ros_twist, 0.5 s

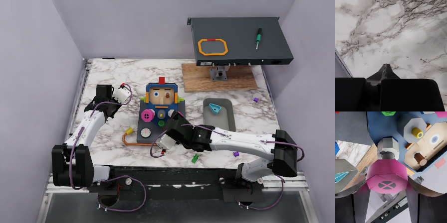R 239 -13 191, 70 28 -65, 34 67 66, 54. L 333 313 112, 63 -3 -78, -52 -76 -39, 0. Camera -164 42 956, 49 -1 -87, -1 -100 1

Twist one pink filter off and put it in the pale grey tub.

right_twist: {linear: {x: -0.009, y: 0.005, z: 0.001}, angular: {x: -0.01, y: 0.00, z: 0.02}}
right_gripper: {position: 0.040}
left_twist: {linear: {x: 0.000, y: 0.000, z: 0.000}, angular: {x: 0.00, y: 0.00, z: 0.00}}
left_gripper: {position: 0.000}
